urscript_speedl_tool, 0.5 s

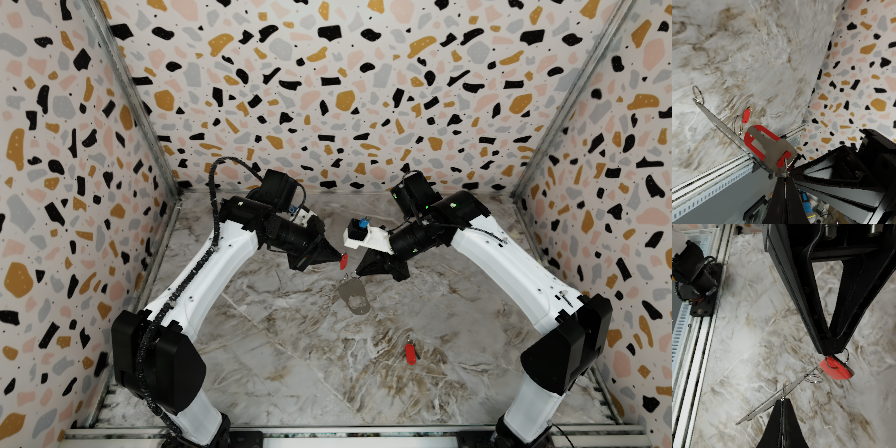R 69 624 397, -69 71 -9, -3 10 99, 2. L 15 615 428, 78 62 7, 59 -76 27, 2. Camera 875, 2 77 64, 100 -2 0

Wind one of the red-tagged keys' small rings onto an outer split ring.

speedl(in_tool([-0.001, 0.001, 0.001, 0.00, -0.01, 0.01]), a=5) # right
rq_move(255) # right
speedl(in_tool([0.010, 0.003, 0.008, 0.01, 0.00, 0.00]), a=5) # left
rq_move(255) # left
